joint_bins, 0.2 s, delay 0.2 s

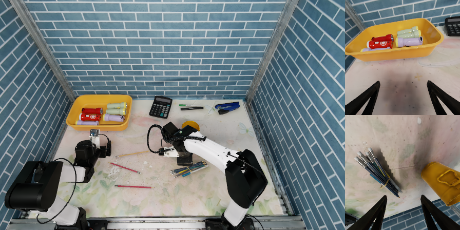R joints 40 97 74 -61 18 -49, 282 -135 101, 26 -17 -95, 96 -3 26, 68. L joints -1 91 21 44 -4 6, 382 303 63, 90 4 -44, -2 -99 -13, 94. Camera -124 -62 888, 64 -1 -77, -1 -100 0

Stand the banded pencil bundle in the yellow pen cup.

134 135 132 122 129 122 183 128 128 128 128 128 128 255
